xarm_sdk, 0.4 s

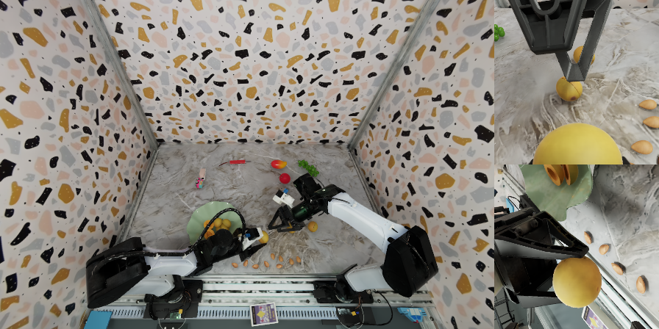R 173 -59 163, -25 76 -60, 18 -58 -80, 65. L 150 -4 116, 38 -87 -30, -92 -37 -12, 45. Camera -137 54 876, 65 -1 -76, 0 -100 1
right.set_servo_cartesian([172.9, -59.2, 162.6, -127.2, 0.7, 17.8])
right.set_gripper_position(598)
left.set_servo_cartesian([150.2, -3.8, 115.8, -158.1, -71.2, -89.3])
left.set_gripper_position(414)

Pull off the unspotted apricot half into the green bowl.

right.set_servo_cartesian([167.2, -56.6, 159.0, -125.4, 1.3, 18.7])
right.set_gripper_position(605)
left.set_servo_cartesian([149.5, -3.7, 117.8, -157.2, -71.8, -90.2])
left.set_gripper_position(395)
